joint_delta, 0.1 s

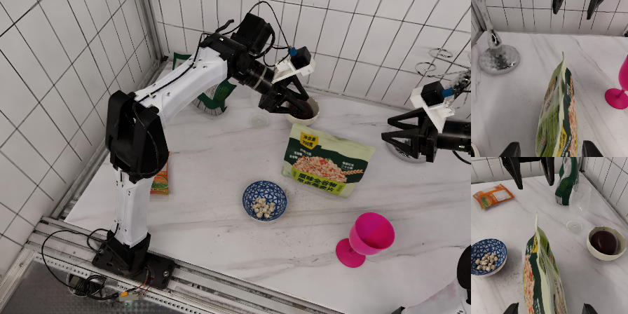R joints -7 101 99 -71 -63 -71, 377 -195 288, 23 87 -43, 97 -25 -1, 45. L joints -21 115 113 -50 56 46, 402 4 280, 2 -90 -43, -100 -3 2, 45. Camera -120 6 808, 53 16 -84, 30 -95 1

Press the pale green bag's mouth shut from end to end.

R500506502496499494501 L500505508494503508501
